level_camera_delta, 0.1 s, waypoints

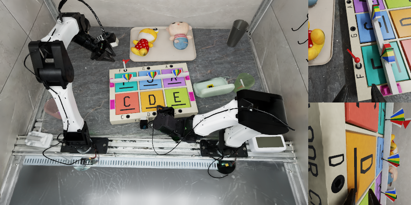R 27 770 359, -36 49 79, -7 -86 51, 18. L -195 689 592, 68 73 -2, -4 1 -100, 28. Camera 840, 0 89 45, 100 -1 0

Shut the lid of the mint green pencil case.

R511467491500500500526 L500500500499499500501
